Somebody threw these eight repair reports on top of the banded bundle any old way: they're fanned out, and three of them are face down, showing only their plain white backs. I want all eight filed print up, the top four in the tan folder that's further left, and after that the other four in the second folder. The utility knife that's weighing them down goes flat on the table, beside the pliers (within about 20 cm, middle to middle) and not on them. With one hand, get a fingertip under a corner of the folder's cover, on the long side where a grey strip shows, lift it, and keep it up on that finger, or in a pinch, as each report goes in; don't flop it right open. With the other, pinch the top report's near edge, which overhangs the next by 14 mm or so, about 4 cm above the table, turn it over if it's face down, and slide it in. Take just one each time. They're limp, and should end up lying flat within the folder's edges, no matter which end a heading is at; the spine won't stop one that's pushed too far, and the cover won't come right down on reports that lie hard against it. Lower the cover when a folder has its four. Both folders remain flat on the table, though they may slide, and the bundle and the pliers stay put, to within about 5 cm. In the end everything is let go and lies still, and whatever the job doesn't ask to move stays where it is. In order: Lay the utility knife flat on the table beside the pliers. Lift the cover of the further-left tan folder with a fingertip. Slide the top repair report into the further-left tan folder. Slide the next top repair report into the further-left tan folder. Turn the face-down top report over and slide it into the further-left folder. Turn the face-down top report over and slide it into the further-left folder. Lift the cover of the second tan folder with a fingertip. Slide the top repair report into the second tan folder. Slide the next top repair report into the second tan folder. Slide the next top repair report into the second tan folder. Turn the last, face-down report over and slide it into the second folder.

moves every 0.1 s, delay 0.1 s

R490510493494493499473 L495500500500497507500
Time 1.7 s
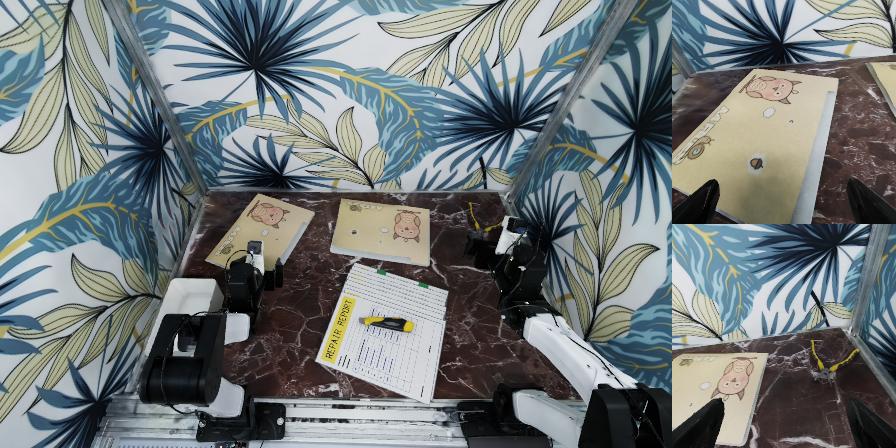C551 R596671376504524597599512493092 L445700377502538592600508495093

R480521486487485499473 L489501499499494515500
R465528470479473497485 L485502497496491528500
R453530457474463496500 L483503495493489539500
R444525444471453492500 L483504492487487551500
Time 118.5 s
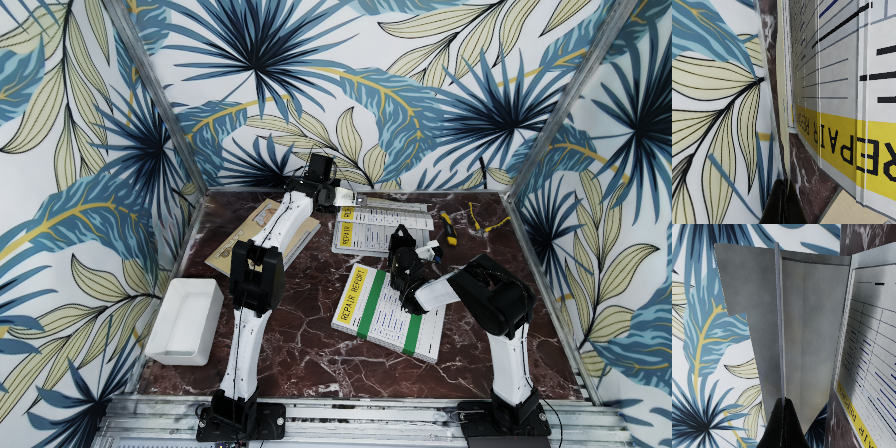C551 R545691401512502599496600499001 L500687422536573559485567427002

R500560495474499500500
R500558484472499500500
R501549482473500501500
R502536484475500502500
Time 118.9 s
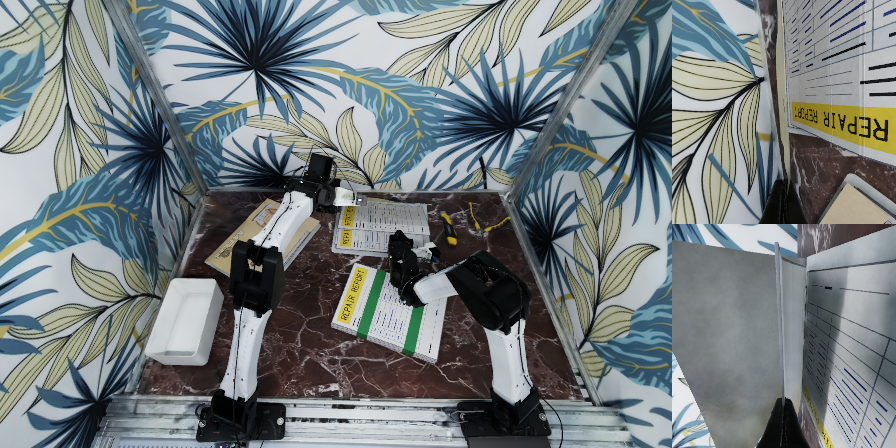C551 R545705402511522597496598478001 L500687422536573559485567427002

R501526487477500502500
R500521490478501503500
R501521490478501502500
R503521490478501502500
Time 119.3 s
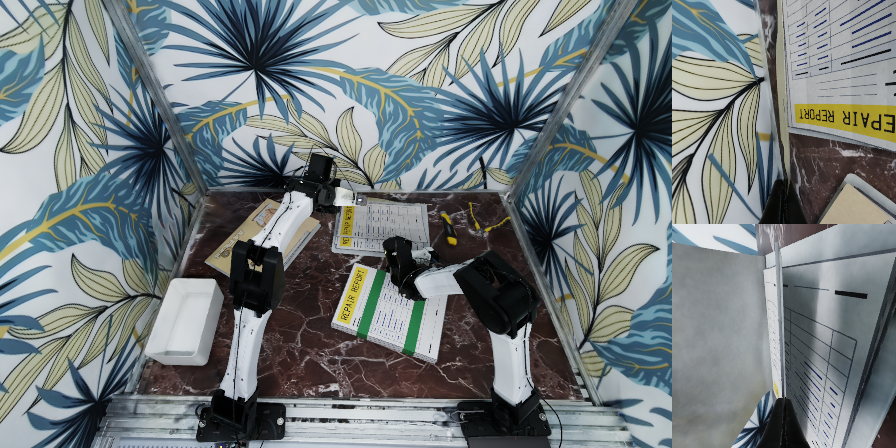C551 R544711400510541591494591460001 L500687422536573559485567427002

R505520490478501502500
R506513495484502502500
R505506498489502502500
R505503498493502501500
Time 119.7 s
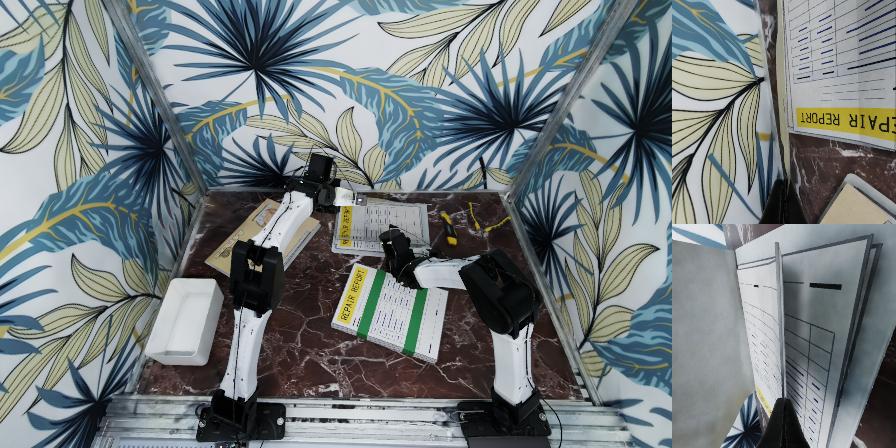C551 R543714400508554584492584446001 L500687422536573559485567427002

R505503497495502500500
R505503496496502500500
R505503496497502500500
R505502497498503500500
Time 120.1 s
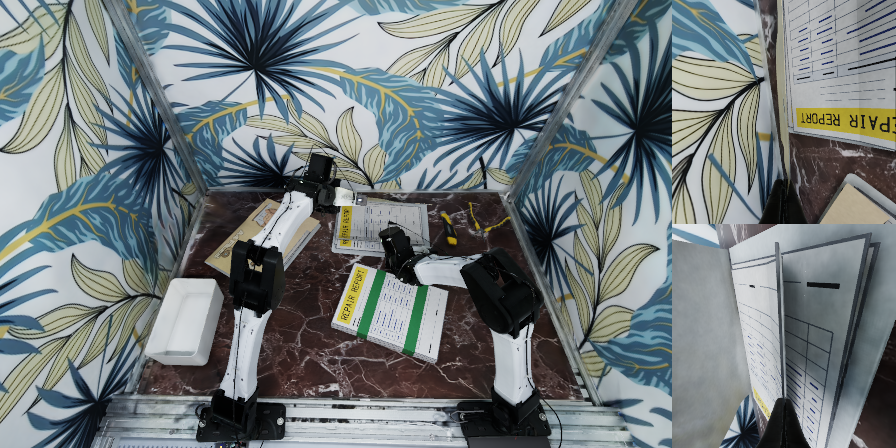C551 R543714400507557582492582443001 L500687422536573559485567427002

R505501497498503500500
R505500498
R504499499
R504498500
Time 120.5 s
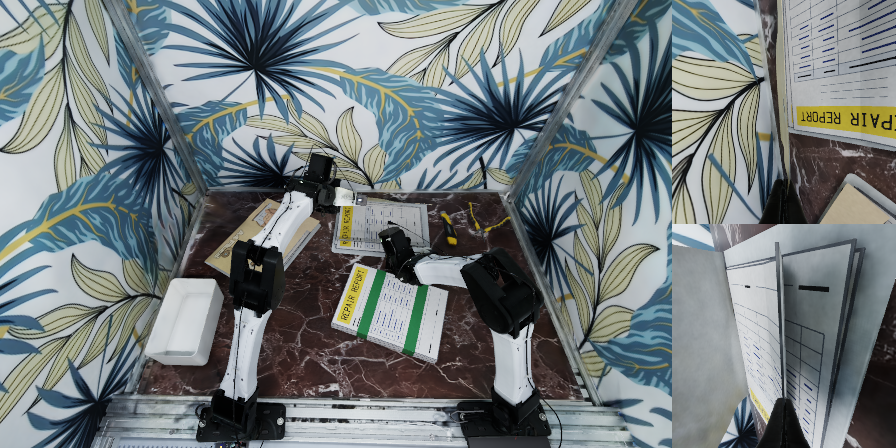C551 R543715399508559580491581442001 L500687422536573559485567427002

R503498500
R502498501
R502499501
hold
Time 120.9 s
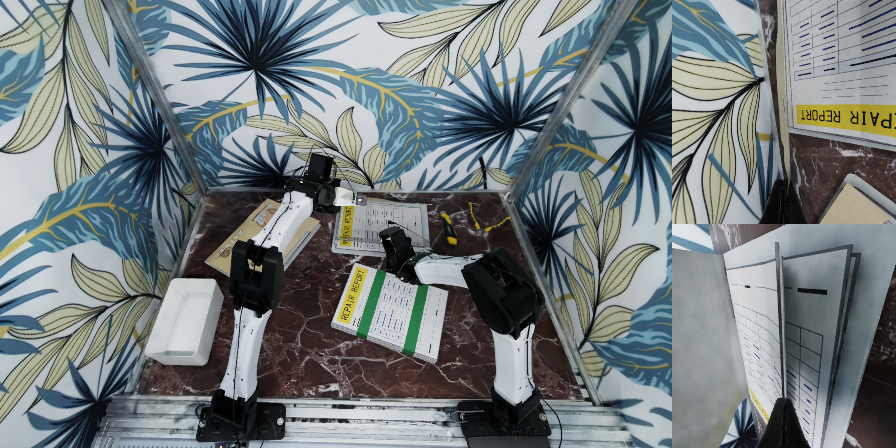C551 R544715399508559580491580441001 L500687422536573559485567427002

hold
hold
hold
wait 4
R500499499500500500540
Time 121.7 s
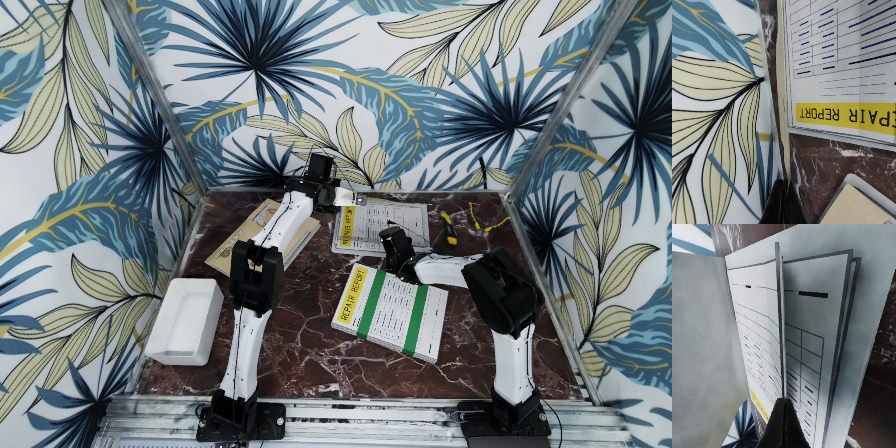C551 R544715399509559580491581442001 L500687422536573559485567427002

R501498498500500500540
R501492492501500499536
R502486485501500497511
R502474472502497495506
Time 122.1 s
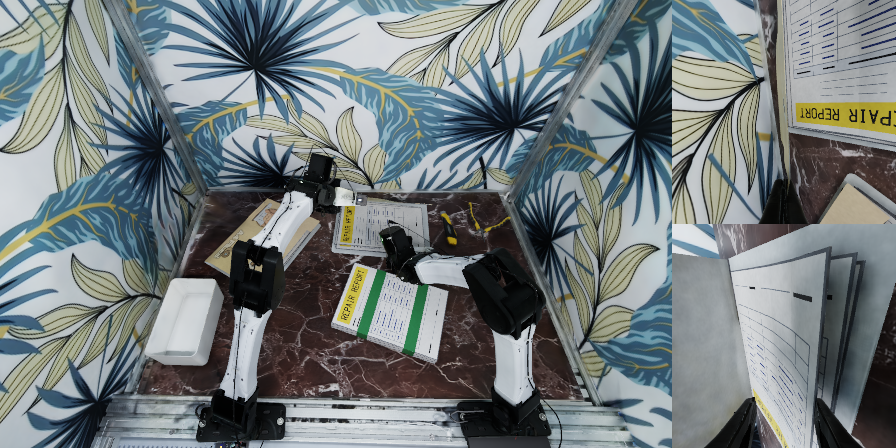C551 R545713399510558581490582443047 L500687422536573559485567427002

R503468460501495492500
R512462452501490488500
R523459451501487485500
R544467458501486483500 L501496503505500499499
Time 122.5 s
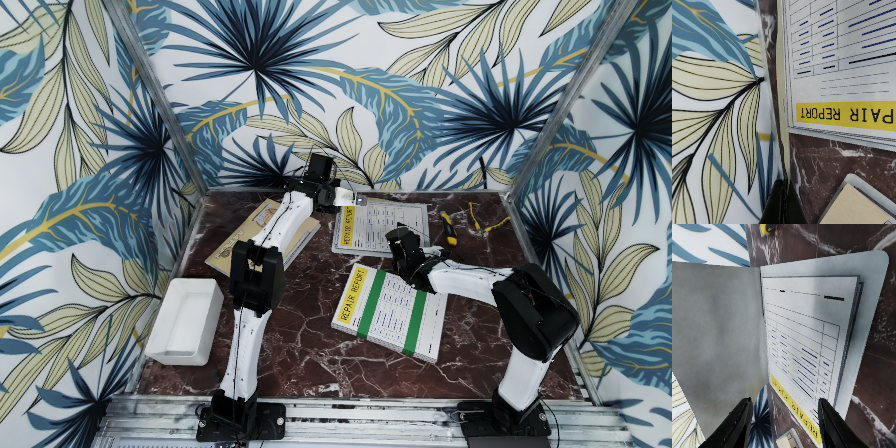C551 R548698389509552585495585448050 L500687422536573559485567427002

R556475466500486481500 L502493506509500498499
R558488475498488483500 L502493505514500498499
R549495480497489485500 L502492504518500498499
R528503485496490490500 L501493501521499497499
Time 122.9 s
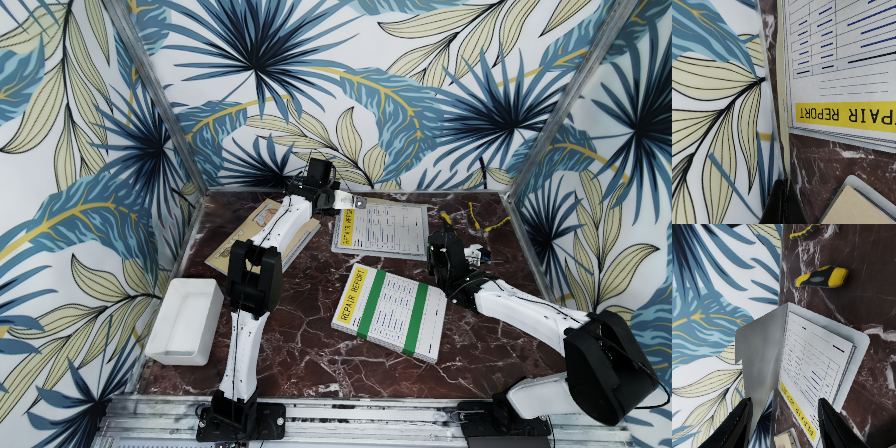C551 R568683380512545589508588454050 L500689422537570562485570430002

R516508489496492493500 L500494499524499497499
R503513492495493496500 L500496497526499497499
R497516494494493497500 L500497495527499497499
R493516495495493498500 L500499494527499497499
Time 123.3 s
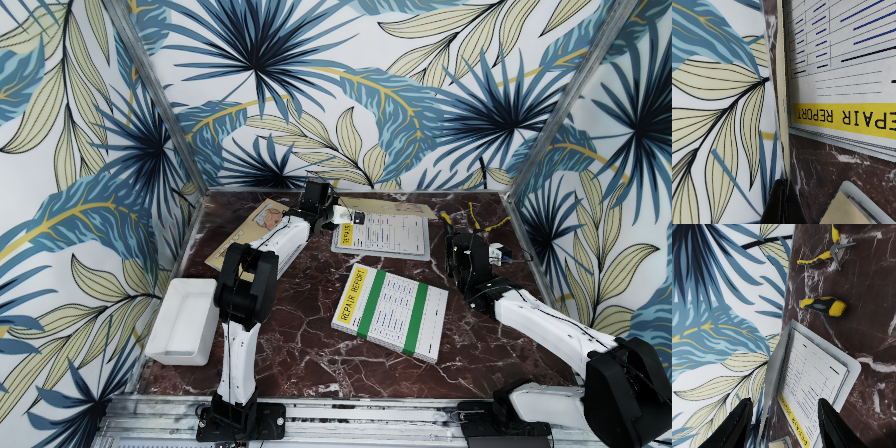C551 R576681377514543589514588455050 L499694417538559571487579441002

R493515495495494498500 L499500493526499497499
R493515496495494498500 L499502493524499497499
R493514496495495499500 L499504492522499498499
R494512496496495499500 L499506493519499498499
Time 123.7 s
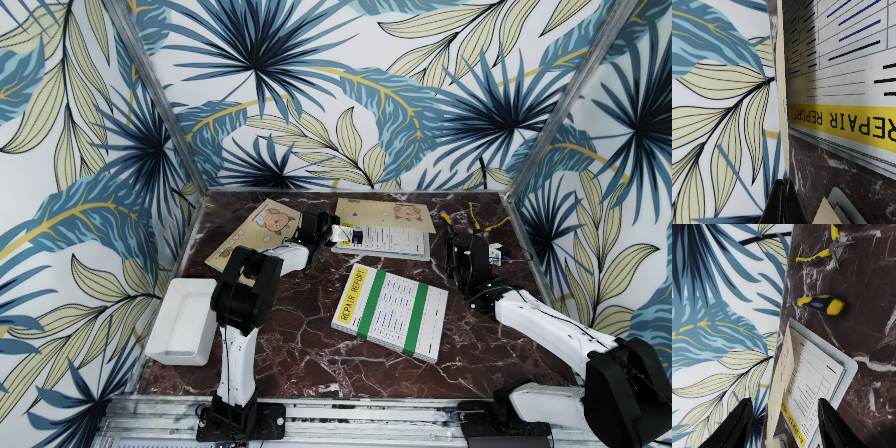C551 R576682377512544589515588454050 L498702412539545580488589456002

R496510497497497499500 L500510494516499499499
R497506499 L501512497511499500499
R498502500 L501515497507499501499
L501510498504500501499
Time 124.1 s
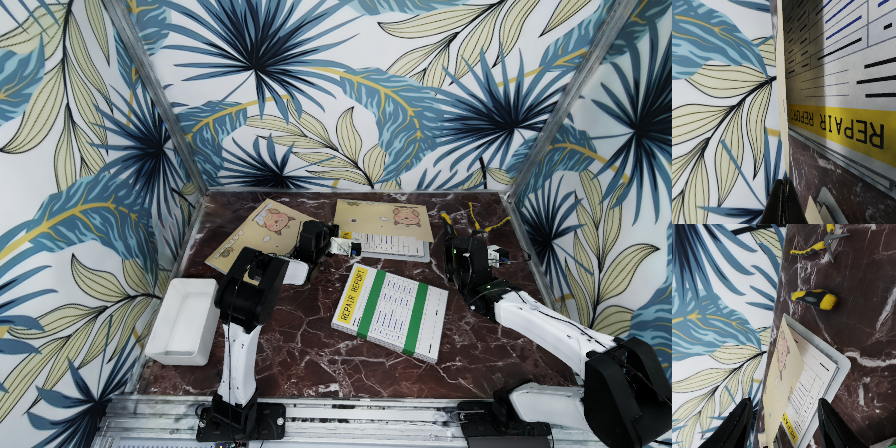C551 R575684376509547588517586452050 L498707409539537584490593465002

L501508499503500502499
L501507499
L501507499
L501506499
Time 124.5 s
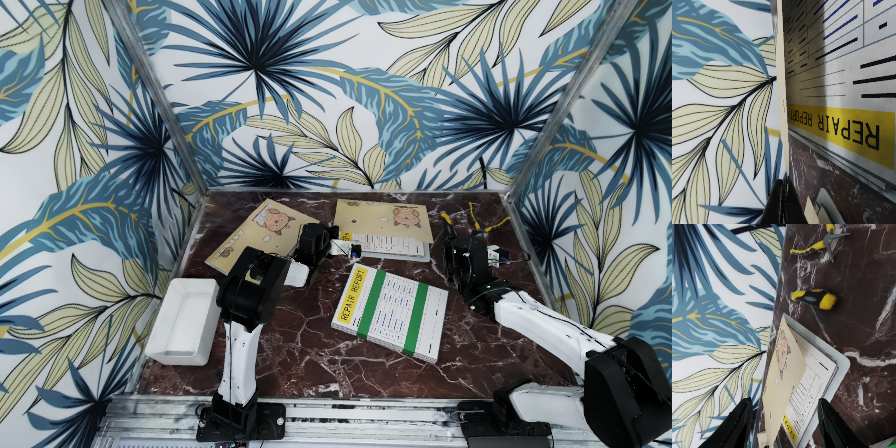C551 R575684376509547588518586452050 L498707409539535585490594466002

L501506500
L501505500
L500505499
L500504499
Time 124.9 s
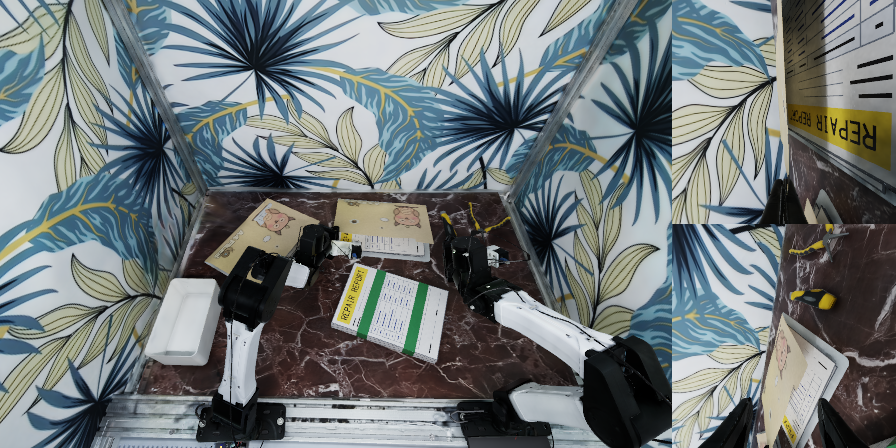C551 R575685376509547588518586452050 L498708409539534585490594468002

L500503499
L500502499
L500502499
L500503499
L500502499
L500502499
L500502499
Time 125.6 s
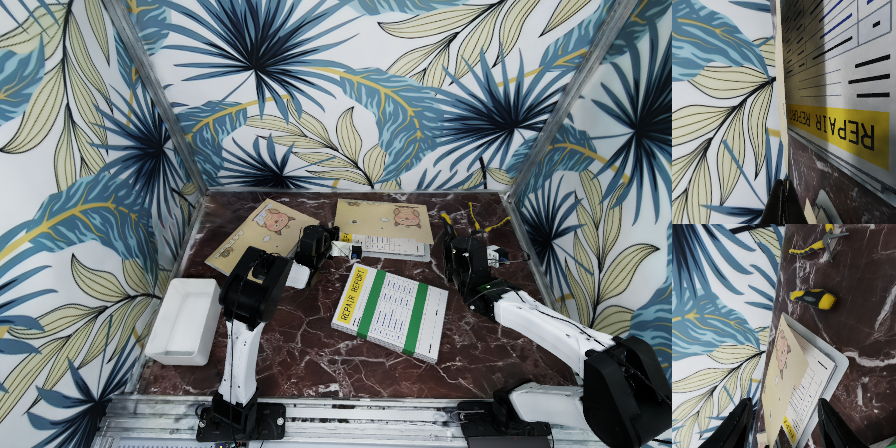C551 R575685376510547588518586452050 L498708409539534586489594468002

L500502499
L500502499
L500502499
L500502499
L500502500
L500502500
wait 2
L500502499499500500540
L499502499499500500540
L499495502500499498540
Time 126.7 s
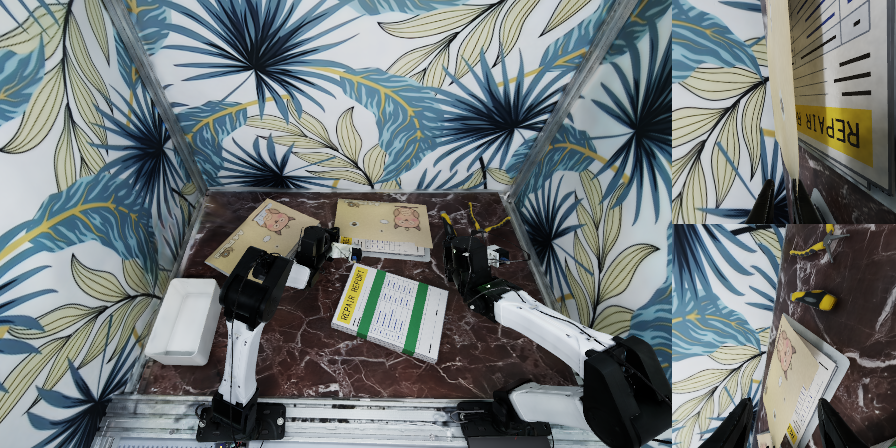C551 R575684376510547588518586452050 L498712407538539584485592464027

L500480507505498496540
L501471508507498494540
L501472506507498494527
L499479498503498496510
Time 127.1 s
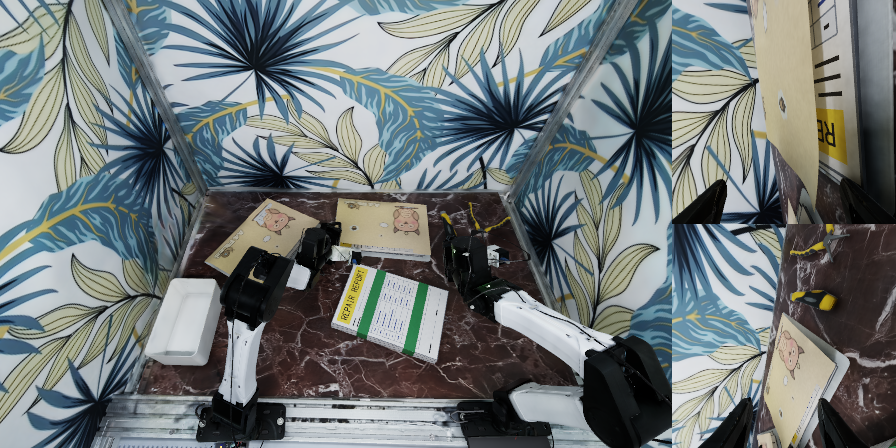C551 R575684376510547588518586452050 L498713407538540583483592463085

L498481492502498496500
L497481485500498497500
L496480481499498497500
L497471482499498497500
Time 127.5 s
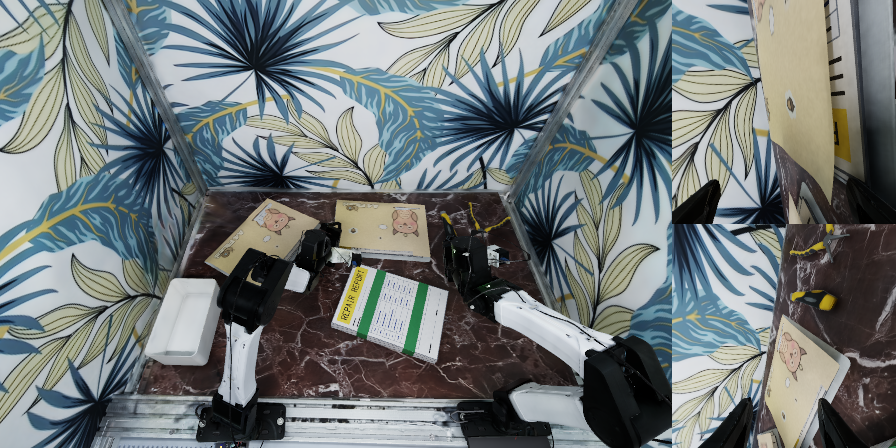C551 R575684376510547588517586452050 L497712403537541583483591463091

L497461485500498496500
L499446491504498494500
L500434496507498492500
L501438499509498491500
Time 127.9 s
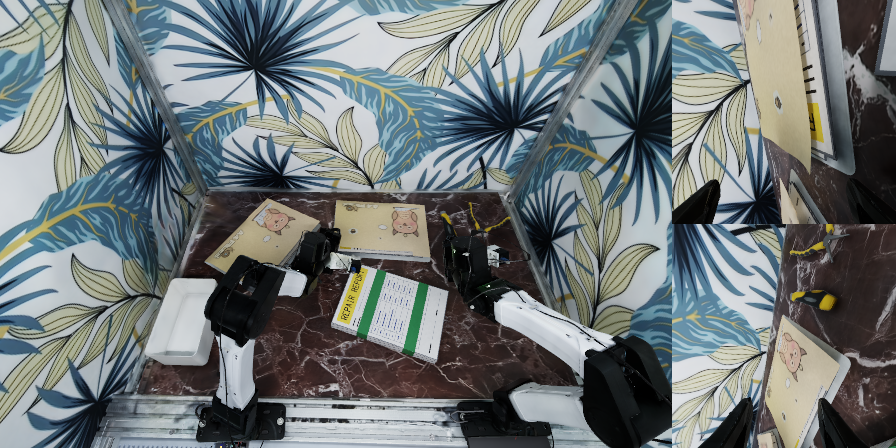C551 R575684376510547588517586452050 L496709396536548580479588457091

L501446501509498491500
L501460503508498492500
L500469503507498493500
L501470504507498493500
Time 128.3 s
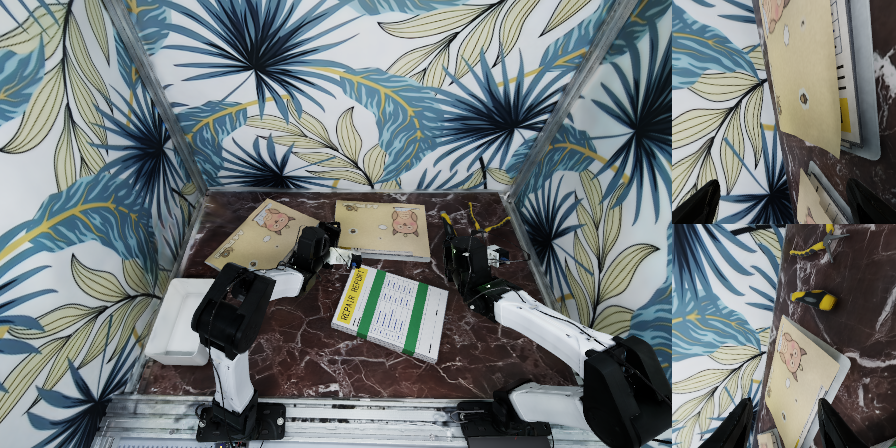C551 R575684376510547588517586452050 L496701395537545581480589459091

L501469505507498493500
L502466506508498492500
L502465507508498492500
L502467507508499492500
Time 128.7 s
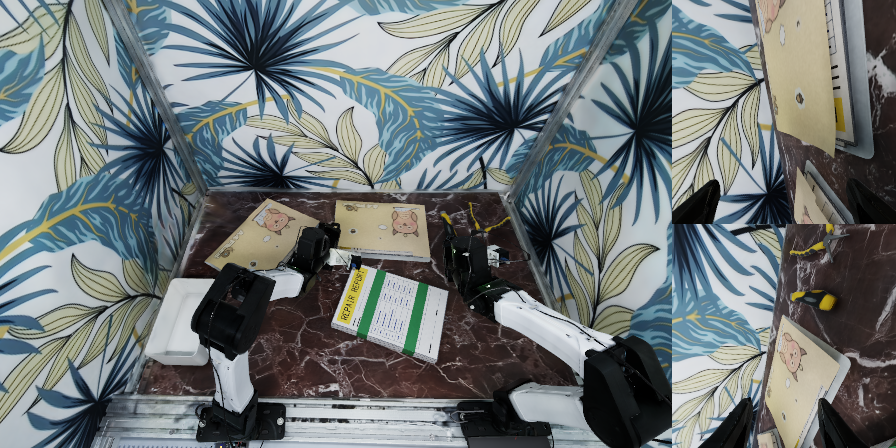C551 R575684376510547588517586452050 L496701395536546581481589458091

L502474506507499494500
L501484505505499496500
L501493504503500498500
L500497503
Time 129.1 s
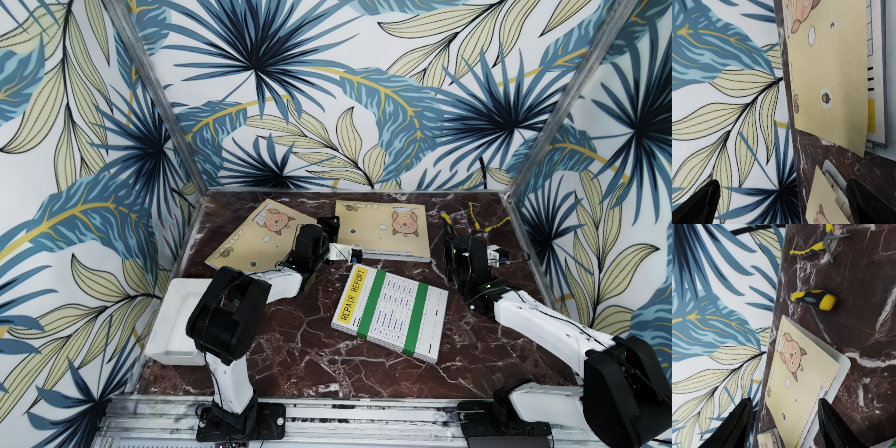C551 R575684376510547588517586452050 L497694396538539584486592464091

L500499502
hold
hold
hold
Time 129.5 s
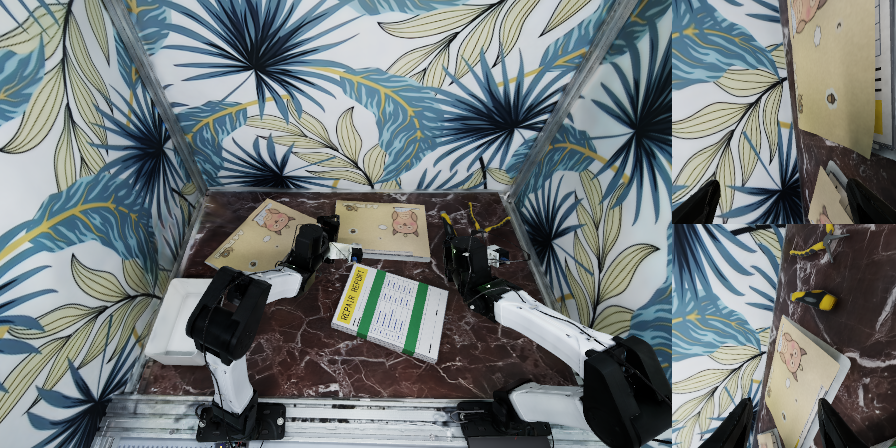C551 R575684376510547588517586452050 L497693396538537585487593465091

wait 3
L501502500
L500503500
L500503499
L500503499
L500503499
L499503500
L499503500
L500503499
L500503499
L500503499
L500503500
L500503500
L500503500
L499502500
L499502500
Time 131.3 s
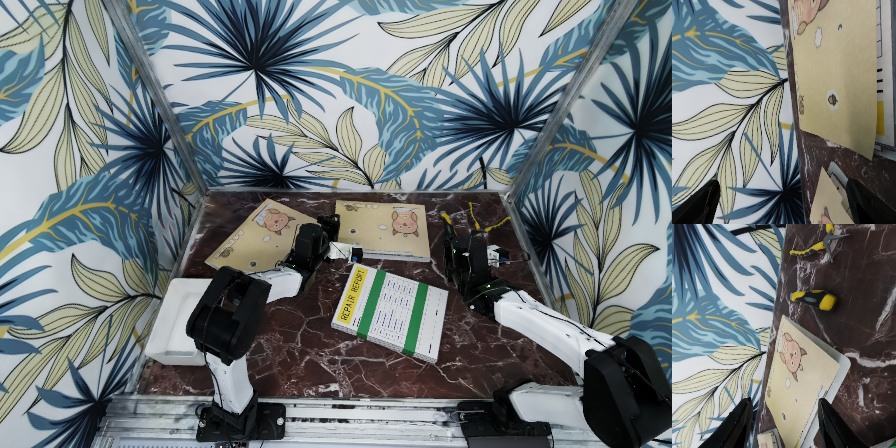C551 R575684376510547588517586452050 L497693396538537585487593465091

hold
hold
hold
hold
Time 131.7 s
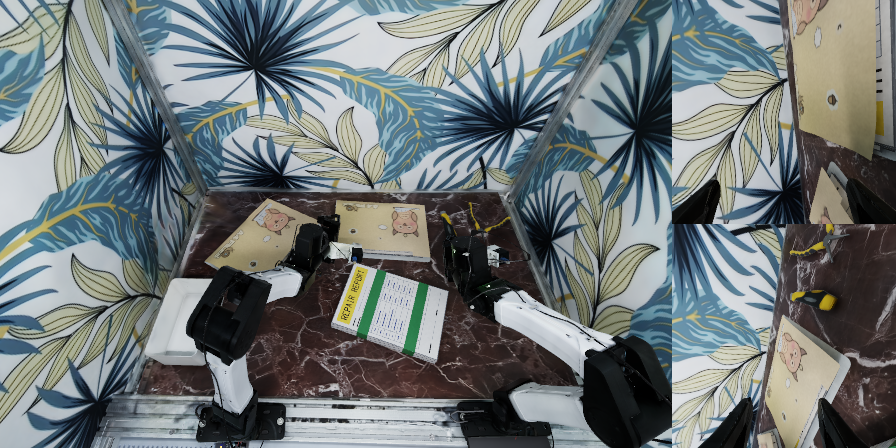C551 R575684376510547588517586452050 L497693396538537584487593465091

done
